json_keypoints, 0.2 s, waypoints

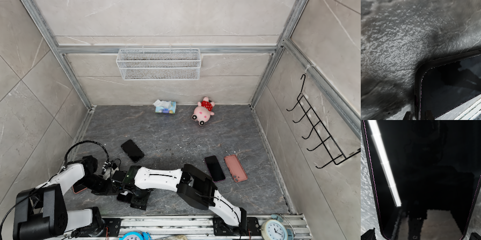R 119 107 26, -1 -2 -100, 98 -18 -1, 80. L 141 255 28, -10 -49 -86, -14 -85 50, 13. Camera -117 -57 888, 64 -1 -77, -1 -100 0
{"right": {"points": [120.6, 109.5, 145.7, 70.1, 116.4, 26.1, 168.7, 97.8, 25.4]}, "left": {"points": [152.7, 314.0, 131.3, 138.6, 240.8, 35.8, 143.3, 269.0, 19.2]}}

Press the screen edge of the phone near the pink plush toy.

{"right": {"points": [121.3, 110.2, 149.9, 70.7, 117.1, 30.1, 170.0, 98.4, 29.8]}, "left": {"points": [152.7, 314.0, 131.2, 138.5, 240.7, 35.8, 143.1, 269.0, 19.1]}}
